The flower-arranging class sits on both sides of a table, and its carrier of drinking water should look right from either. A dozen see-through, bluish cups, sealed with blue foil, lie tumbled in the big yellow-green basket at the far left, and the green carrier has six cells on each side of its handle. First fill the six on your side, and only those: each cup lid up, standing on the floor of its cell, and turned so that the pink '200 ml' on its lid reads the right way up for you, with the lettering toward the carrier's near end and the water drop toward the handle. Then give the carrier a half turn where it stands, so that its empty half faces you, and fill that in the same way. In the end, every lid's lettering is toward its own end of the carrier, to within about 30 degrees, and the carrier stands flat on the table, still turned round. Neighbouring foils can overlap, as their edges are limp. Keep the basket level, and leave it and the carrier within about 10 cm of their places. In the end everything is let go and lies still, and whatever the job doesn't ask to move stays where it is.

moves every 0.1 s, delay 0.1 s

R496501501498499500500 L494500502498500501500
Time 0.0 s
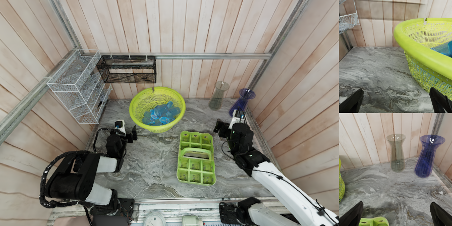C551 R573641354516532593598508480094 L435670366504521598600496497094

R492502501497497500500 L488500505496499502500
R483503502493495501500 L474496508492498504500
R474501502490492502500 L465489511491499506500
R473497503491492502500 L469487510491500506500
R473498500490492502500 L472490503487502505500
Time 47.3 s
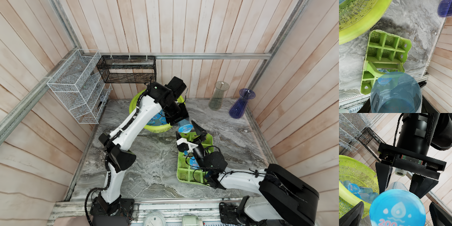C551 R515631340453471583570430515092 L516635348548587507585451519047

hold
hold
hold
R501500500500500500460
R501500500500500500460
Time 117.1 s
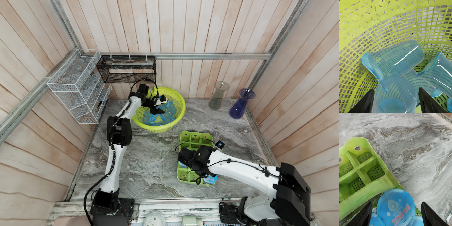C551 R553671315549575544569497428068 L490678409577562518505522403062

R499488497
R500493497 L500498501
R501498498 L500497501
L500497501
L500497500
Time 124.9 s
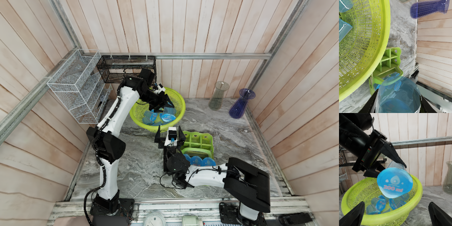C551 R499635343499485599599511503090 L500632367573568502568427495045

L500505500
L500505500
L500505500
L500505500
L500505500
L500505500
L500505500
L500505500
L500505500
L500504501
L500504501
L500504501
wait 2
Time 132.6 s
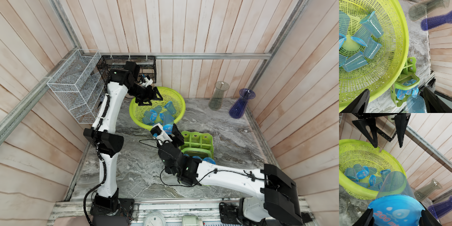C551 R499633339493514599582444514056 L481629377562576518578440483076

R521515465480495495490 L475523520512502521500
R524516461476494495490 L477533521512503525496
R526512459474495496490 L481539521512504527500
R529513462473496496490 L488540519513505528500
R531517463473497494490 L496537518515506528500
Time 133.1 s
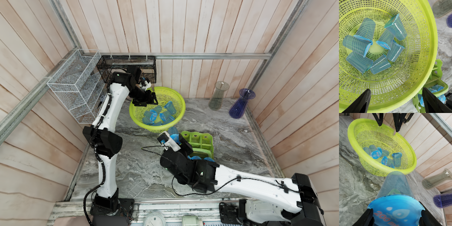C551 R506637327485539591578448535056 L474640381543587523590462476073

R533521463472498493490 L500532515516506526500
R533520463472499492490 L500526514517505524500
R533517464472500492490 L497516514516503519500
R533515466473500492490 L496508515514502515500
R534515468473501492490 L495500515511500510500
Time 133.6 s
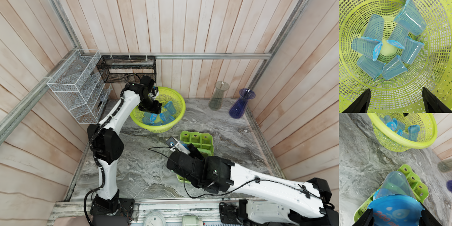C551 R514643315485567572574459553056 L476654381522593529593489465073

R534515470473501491490 L494498512508500507500
R533515472473502491490 L495498508506500505500
R530515473473502491490 L495499505504500505500
R528517474472501491490 L496499504503500504500
R525519476472500491490 L496499504503500504500
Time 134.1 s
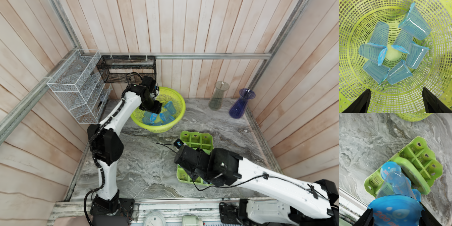C551 R523648306490588547573474563056 L476654384518592535593495465073

R523522480471499490490 L497499503502500503500
R520522483473498491490 L498500502
R516517486478497492490
R514514488482495494490
R512511490485495495490
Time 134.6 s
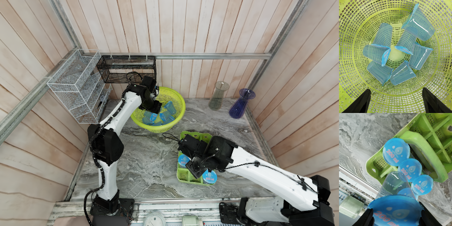C551 R529655303496598520575490565056 L475654385515592536593499464073

R512510493487495495490
R512510493487495494490
R511509492489496494490
R512508493490496494490
R512508493490496495490
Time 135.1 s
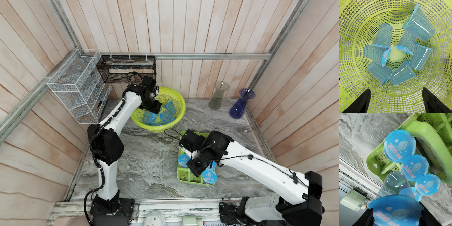C551 R530658303496600508574497567056 L475654385515592537593499464073

R512507494491496495490
R511506493492496494490
R510504491494496494490
R510503491495496494490
R510502491495497494490
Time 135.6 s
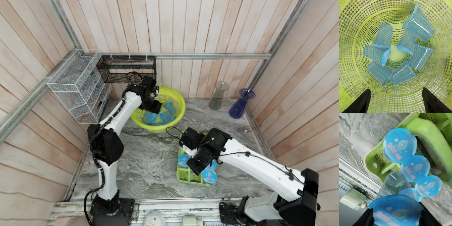C551 R530660303496600504574500567056 L475654385515592537593499464073

R511502491495497494490
R509502492496497495490
R507501494497498496490
R504500497
R502500499
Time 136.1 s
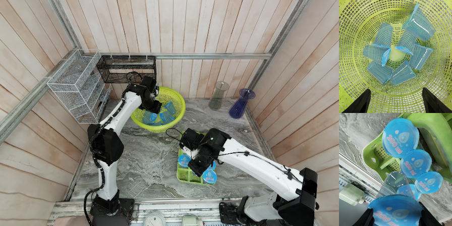C551 R532660302500600501572499569056 L475654385515592537593499464073

hold
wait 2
R500501501 L503504501499502500500
R500502500 L505508501498504499500
R500507500 L511518502494508497500
R500511500 L517529503491513496500
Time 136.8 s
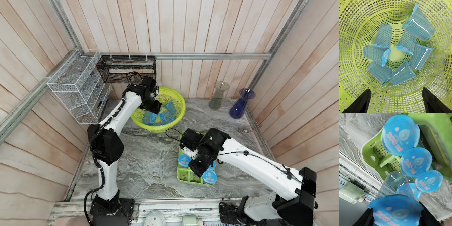C551 R533660301501600500572499570056 L475654384515592536593499463073

R501516500 L522541505488518494500
R501519499 L524551502485521493500
R500515500 L518541499487516494500
R500513500 L517538498488516492495
R499513500 L517537497488517490495
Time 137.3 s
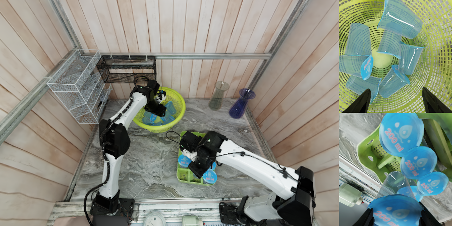C551 R533664301502600499572499570056 L483666386527594522584488447072

R500514498 L518539498488518488500
R500513497 L517544497488517489500
R499513498 L514541495489513491500
R499513498 L513533495492509493500
R499515498 L513529497495505495500
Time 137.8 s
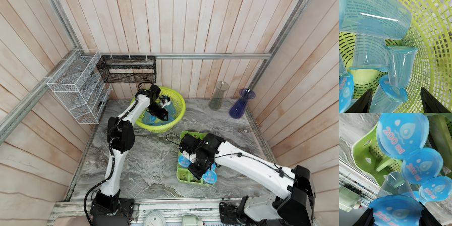C551 R533669301503600499572499570056 L489678386539592506571474435068

R499517499 L514530499497503496500
R499520499 L514535499496502497500
R499521500 L514538497495502498500
R498520500 L514536497495501498500
R498518500 L510531496495501499500
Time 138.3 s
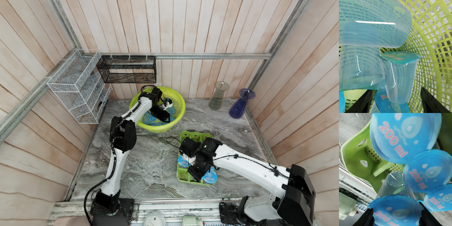C551 R534675300503600499572499570056 L493684387542590506568473432068

R498516501 L507526496495500499500
R499515500 L505523496495500499500
R499514500 L504523495494500499500
R500514499 L504523495494500499500
R500514499 L504523495494500499500
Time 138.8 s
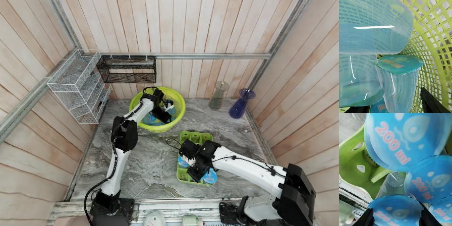C551 R533679301501600500572499570056 L494687388542590506568472432068

R500515499 L504521495495500499500
R500512499 L504520495495500499500
R500510499 L504519495495500499500
R500508499 L503517495496500499500
R500507499 L503511496497500499500
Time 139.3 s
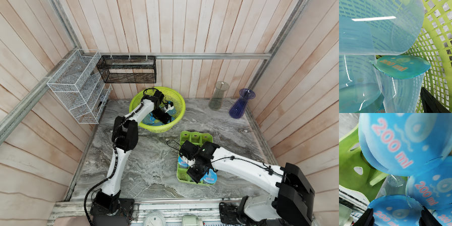C551 R533682300502600500572499570056 L495690387542590503568471433068

R500507499 L502504498
R500507499
R500505499
R499503500
R499502500
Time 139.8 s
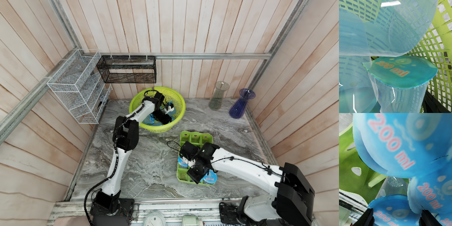C551 R534683300502600500572499570056 L495693386543590502568469434068

R499501500
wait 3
L500499501500500500460
L500499501500500500460
L498500501500500501460
L497499501500500501460
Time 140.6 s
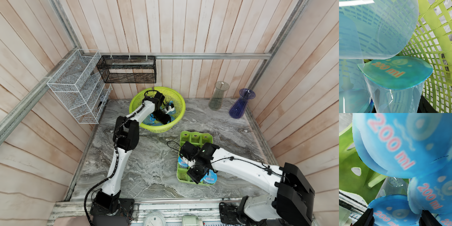C551 R534683300502600500572499569056 L496693386544590501567468433046

L497499500500500501460
L497499500500500501460
L497499500
L498499500
L498499500
hold
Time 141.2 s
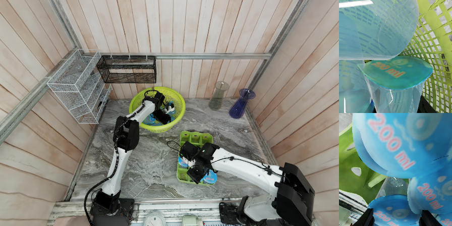C551 R534683300502600500572499569056 L496693386544590501567468433046

hold
hold
hold
hold
R499501500500500501514 L499495501
R499501500500500501512 L499491501
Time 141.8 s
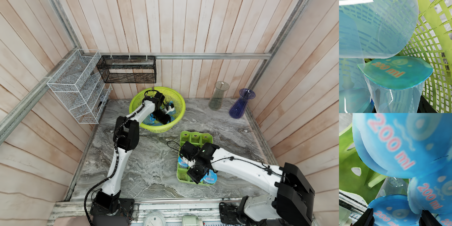C551 R534683300502600500572499569056 L496692386544590501567468433046

R499496500500500501511 L498479501
R500490500 L497470500
R501476499 L494460498
R501463498500501499500 L492455496
R501455499499505501500 L485450494502500499490
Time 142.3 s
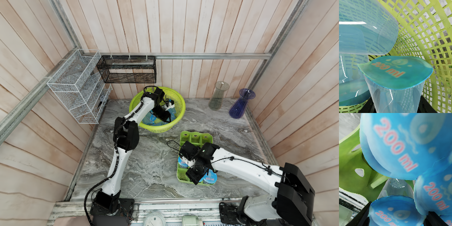C551 R532682300500600499572501569067 L496683386543590501567469433046

R503454497497509502500 L481444494503501498490
R507465495494512502500 L476445493505502497490
R508475495492515502500 L476436494509503496490
R508482496491516502500 L478435494511503495490
R505483497492517503500 L480435490511505494490
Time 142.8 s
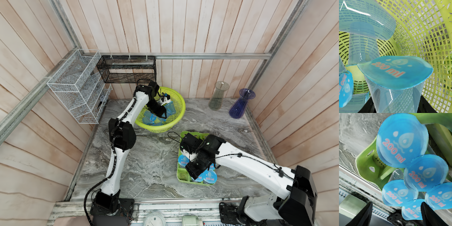C551 R531671302495600498579505561067 L488669385542591503567471431046

R503483499492517504500 L480438488511505494490
R502484500492517504500 L480441485511506494490
R501484501491517505506 L480444480510507494490
R500484501491518505506 L481447474510508493490
R500485501490517504500 L482451471509509493490
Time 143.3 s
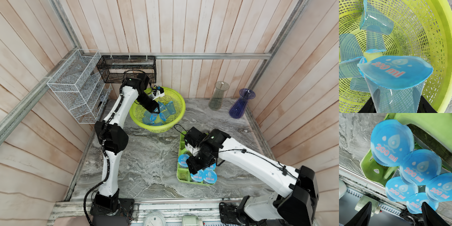C551 R531667303488599493589514543071 L479652381544589510562478425046

R500486501490517504500 L484457466509509493490
R499486501489518504500 L486460463509510493490
R499486501490517504500 L488465461509511493490
R499485502489517505500 L493471460510511493490
R498484502489518505500 L495479457510512493490
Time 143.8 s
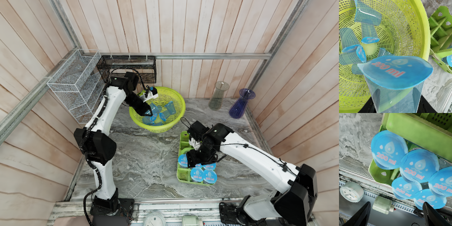C551 R530664306480597488595522522073 L471642367546588510554481418046

R498484502489517505500 L498485457510511493490
R497484502489517505506 L503490461512511493490
R497484503489517505506 L508496463513511493490
R497484504489517504500 L511500464513511493490
R497484504489517504500 L519505467514511492490
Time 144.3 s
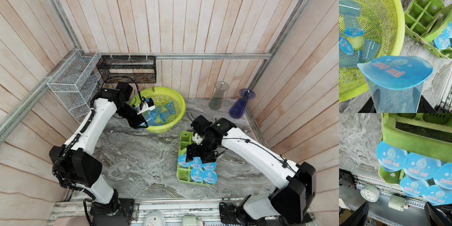C551 R528661309471594484596529499078 L468642349548587509544485412046

R497483504488517505500 L525508471516510492490
R497484504488517505500 L527509475516509492490
R496483506488517505500 L534507482519507490490
R495482506488517505500 L538504489521503489490
R495483506488516505500 L538501495520501489490
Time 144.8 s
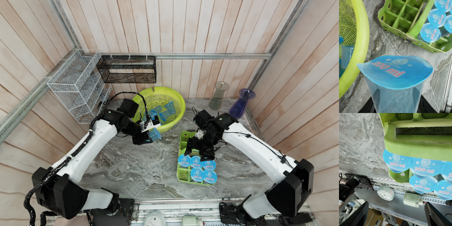C551 R526657312462591482591534476078 L476651334552585512531494405046

R495481507487518506505 L542492501520498486490
R494480509485520507505 L545485505520495484490
R495483506487516505500 L536482507517494485490
R494481508486516506500 L529479509514494485490
R492480509485518507500 L523476511512493486490
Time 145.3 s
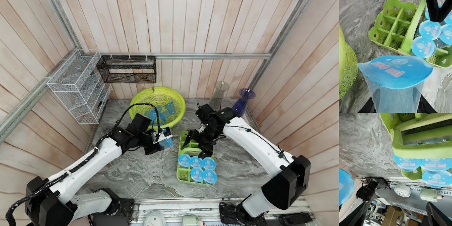C551 R523653317452586481581535454083 L490655328558578523528507404046

R491477514483521508500 L516479510510495488490
R490476515482522508500 L512481506508497490490
R487475517480522509506 L507483506507497492490
R486475517479522509506 L505484505506498493490
R486475516479521509505 L505485504506499493490
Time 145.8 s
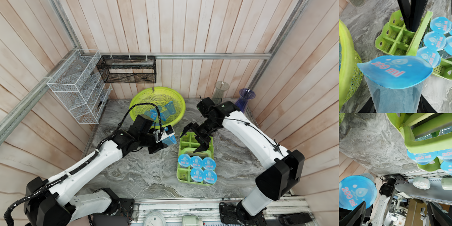C551 R518647324440578481564532430087 L494653331561574529532510406046

R487477514480519508500 L505486503506499493490
R489479511483515508500 L505487503505499494490
R491481510485512507500 L505490503504500495490
R492484509488510506500 L504494503502500497490
R493485508489509505500 L502498501
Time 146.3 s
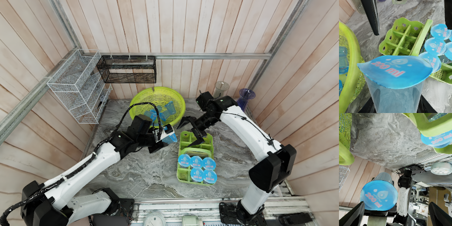C551 R513641330431570480546521414090 L495649331564569533534513407046

R494486506491507504500
R495487507492506504500
R497489505494505504500
R497490504494504504500
R497490505493504504500
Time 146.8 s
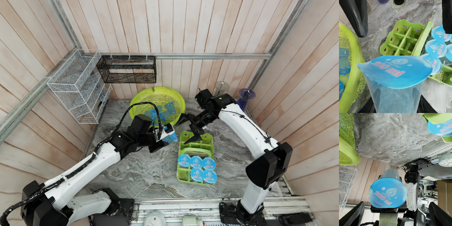C551 R510639333428566480539515409090 L495649332565568534535514407046

R497490504494504503500
R499491504495503503500
R501492501497502502500
R501492501498501502500
R501492501
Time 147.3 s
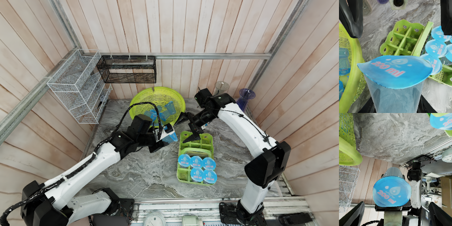C551 R509638334426564480536512407090 L495649332565568534534514407046

R501493501
R502494500
R502498498
R501500498
R500501498
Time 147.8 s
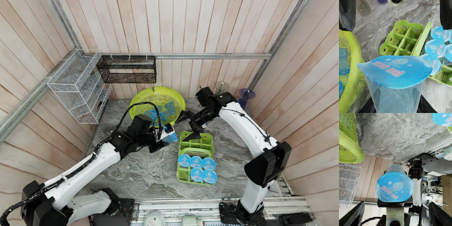C551 R509636334425563480535512407090 L495649332565568534534513407046

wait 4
R499500500
R498501500
R496503500500500501500
R494505501
R491508501500500502500
R488510500
